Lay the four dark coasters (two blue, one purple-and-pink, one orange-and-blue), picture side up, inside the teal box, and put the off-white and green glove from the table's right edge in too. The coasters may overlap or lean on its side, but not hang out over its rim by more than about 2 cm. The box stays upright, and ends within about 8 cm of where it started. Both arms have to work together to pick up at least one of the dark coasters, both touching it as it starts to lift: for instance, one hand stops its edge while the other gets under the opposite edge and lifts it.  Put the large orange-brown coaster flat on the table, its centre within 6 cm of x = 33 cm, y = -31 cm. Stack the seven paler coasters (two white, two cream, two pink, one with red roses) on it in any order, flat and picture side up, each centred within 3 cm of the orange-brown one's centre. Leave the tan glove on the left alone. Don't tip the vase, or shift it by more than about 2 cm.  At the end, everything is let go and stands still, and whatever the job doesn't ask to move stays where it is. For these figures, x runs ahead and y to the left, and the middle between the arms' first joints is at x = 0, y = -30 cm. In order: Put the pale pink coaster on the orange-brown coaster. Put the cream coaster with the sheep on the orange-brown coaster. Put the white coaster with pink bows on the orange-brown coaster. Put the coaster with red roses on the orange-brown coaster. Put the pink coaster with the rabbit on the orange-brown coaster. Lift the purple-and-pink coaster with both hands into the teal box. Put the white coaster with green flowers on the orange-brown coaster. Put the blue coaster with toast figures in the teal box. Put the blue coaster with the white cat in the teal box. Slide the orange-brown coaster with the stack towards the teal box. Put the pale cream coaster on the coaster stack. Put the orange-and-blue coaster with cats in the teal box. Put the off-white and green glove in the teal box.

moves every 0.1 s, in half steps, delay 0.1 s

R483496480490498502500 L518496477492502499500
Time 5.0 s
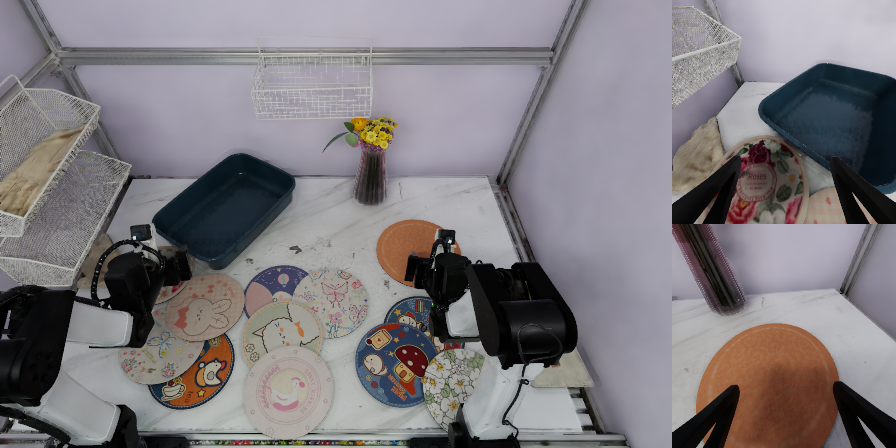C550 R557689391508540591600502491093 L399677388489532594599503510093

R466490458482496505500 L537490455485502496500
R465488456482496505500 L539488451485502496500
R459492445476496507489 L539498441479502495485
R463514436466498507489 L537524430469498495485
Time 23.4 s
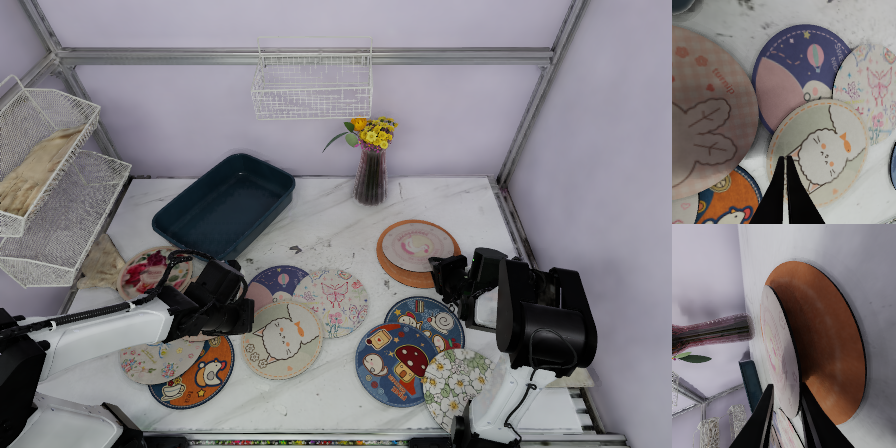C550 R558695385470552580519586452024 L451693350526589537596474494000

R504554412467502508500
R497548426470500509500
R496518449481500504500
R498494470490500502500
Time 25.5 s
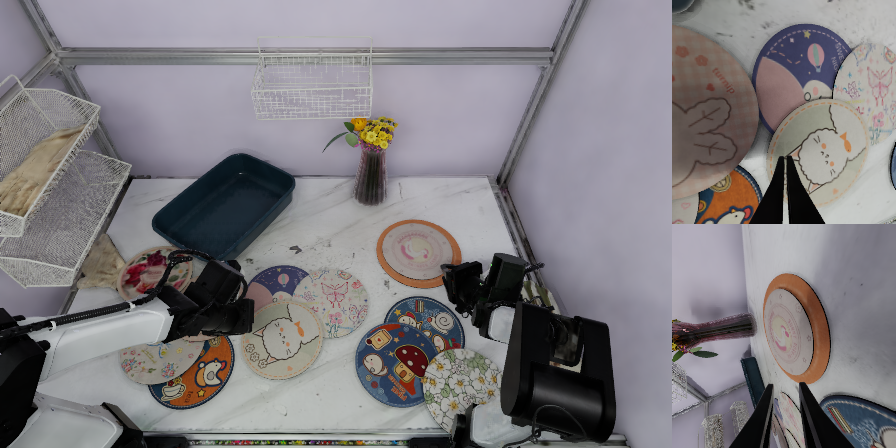C550 R561686377471554579519584450024 L450694350526589537596474494000

R500510490
R500508493
R500508493
R498508494
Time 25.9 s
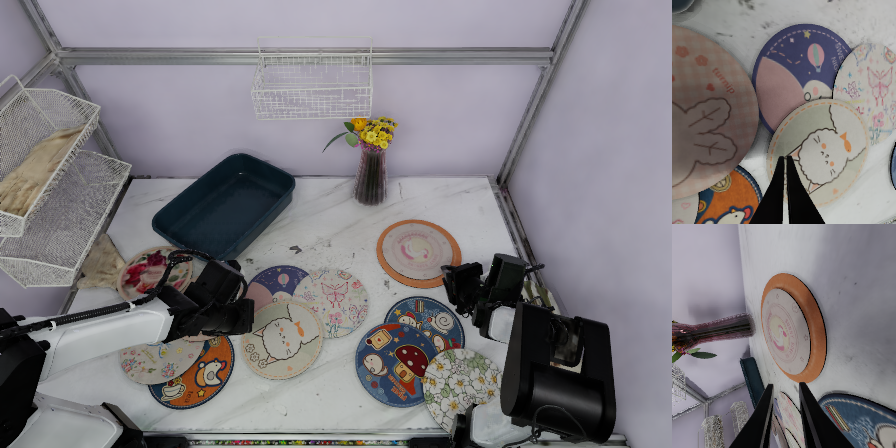C550 R561687376471554579518584449024 L450694350526589537596474494000

R499506496
hold
hold
hold
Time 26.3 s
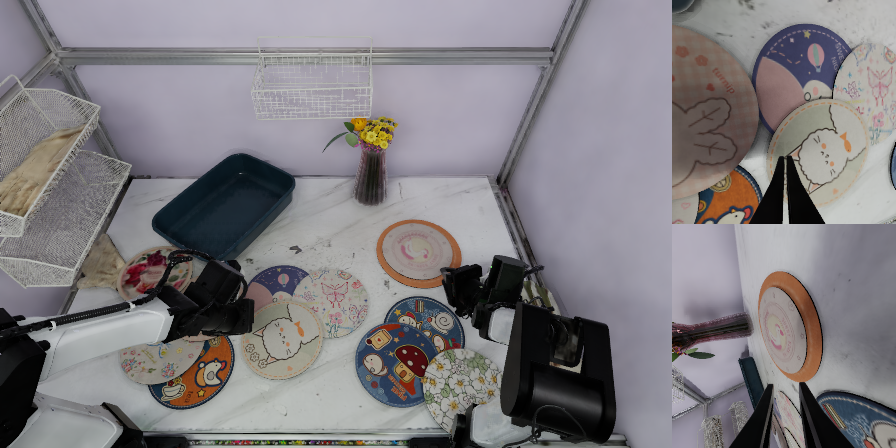C550 R560688376471555578518584448024 L450694350526589537596474494000

R478494489494492495500 L498514501
R456488475490484490500 L498530501
R433488464485478486500 L498526501
R420492458483472483500 L503512505
R433504459480476482500 L508492511507500495500
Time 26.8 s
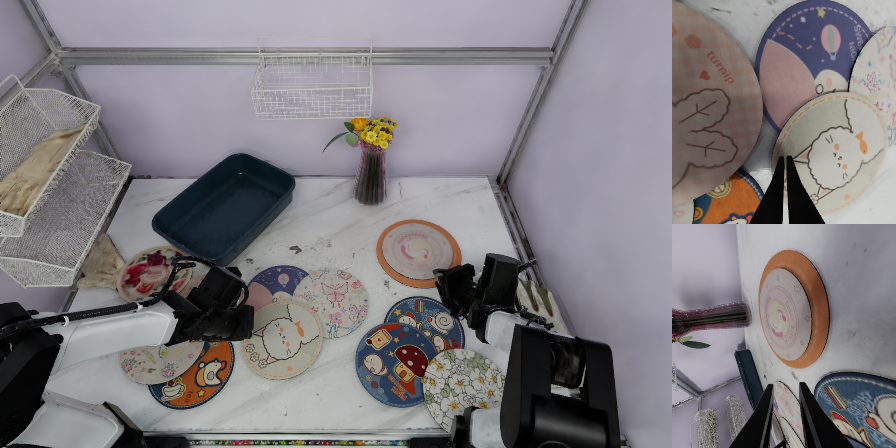C550 R551685371466559573527581447024 L449699348524591534597476495000

R437508459479478480500 L509490513507500495500
R437506461481476479500 L507492510505500497500
R440502466483478483500 L506492508
R439502465483478480500 L505494507
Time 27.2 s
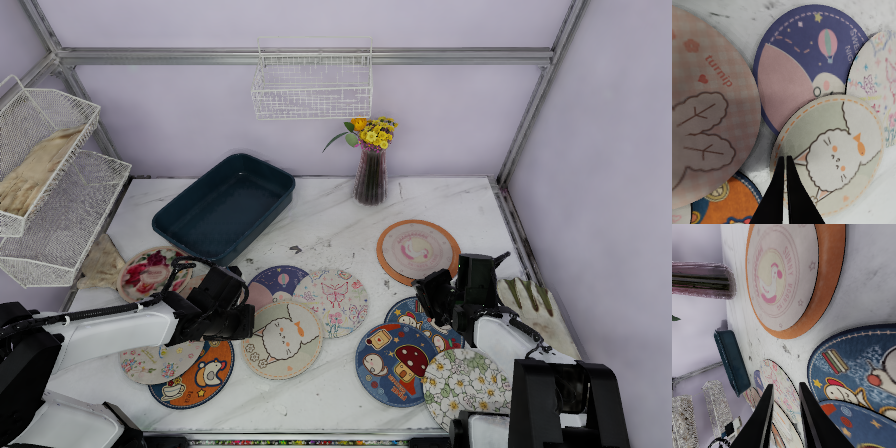C550 R539685364461568562540573445024 L450698349526590536597475494000

R438504463483478480500 L503494505
R442502465485480481500 L502496503
R442502465485480481500 L502496503
R440504466483480480500 L501496502
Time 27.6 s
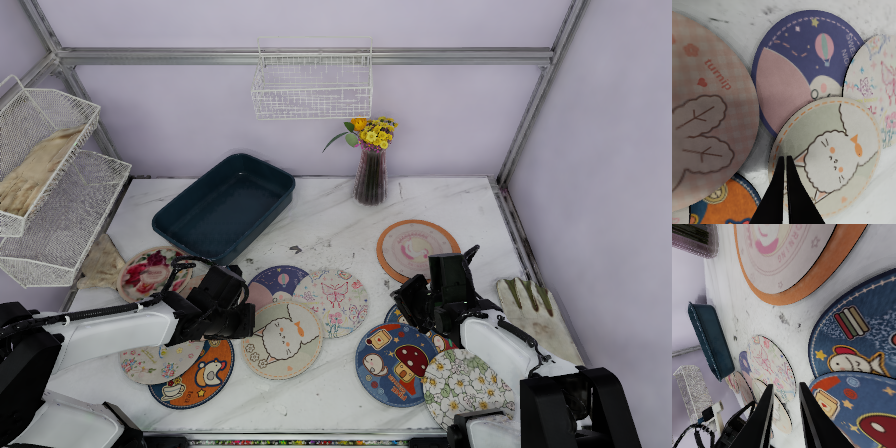C550 R529686358459576551553565446024 L450698350526589537596474494000

R442502470485482481500
R441508468485482481505
R440514463482482481505
R444516466482484481500
